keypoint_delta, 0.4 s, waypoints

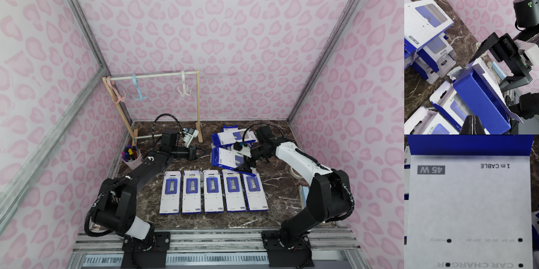R 167 711 426, -74 67 5, 7 1 100, 89. L 9 660 442, 93 30 19, 36 -70 -62, 0. Camera 876, 0 77 64, 100 0 0

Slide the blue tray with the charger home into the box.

R500501500500498503500499494 L501499500500500499500500498
